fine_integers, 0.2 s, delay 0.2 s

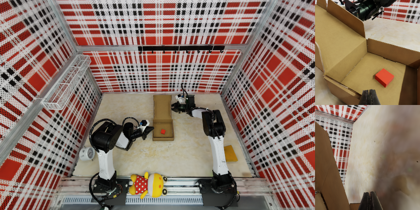R 542 -59 60, 29 91 -29, 19 -35 -92, 0. L 346 75 63, 45 -87 -20, -88 -47 3, 0. Camera -108 27 882, 63 1 -77, 0 -100 -1
54190,-5852,6018,-18847,198,-4097,0,34634,7452,6285,17424,-10183,13971,0

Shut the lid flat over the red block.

52467,-5795,7722,-18706,285,-4170,0,33637,7963,3496,18321,-9882,12935,0
